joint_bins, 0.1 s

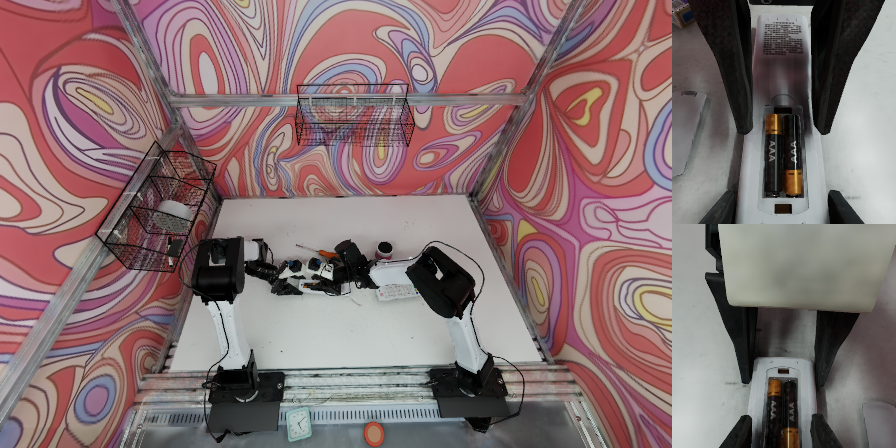R joints 45 123 69 12 -34 -26, 302 128 42, 5 84 -55, 100 -6 0, 32. L joints 1 119 64 -46 53 103, 307 179 16, -10 -80 -59, -99 10 3, 50. Camera -141 57 891, 64 -1 -77, -2 -100 -1

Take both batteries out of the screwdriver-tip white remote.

128 128 128 127 128 128 92 128 128 128 128 128 128 27
